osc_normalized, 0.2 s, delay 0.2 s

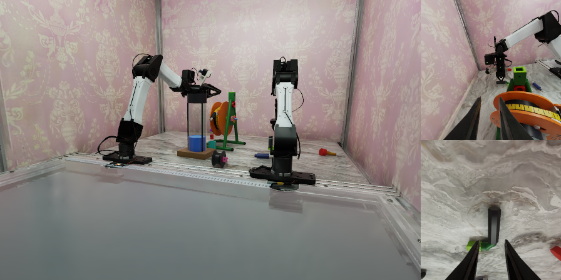R 460 -268 60, 7 -6 -100, -4 -100 6, 40. L 461 68 281, 13 -99 -7, -97 -12 -21, 29. Camera -796 -343 273, 92 33 -19, 34 -94 0

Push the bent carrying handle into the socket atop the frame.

[-0.001, 0.003, 0.002, 0.000, 0.000, 0.000, 0.15, 0.000, 0.000, 0.000, 0.000, 0.000, 0.000, 0.38]
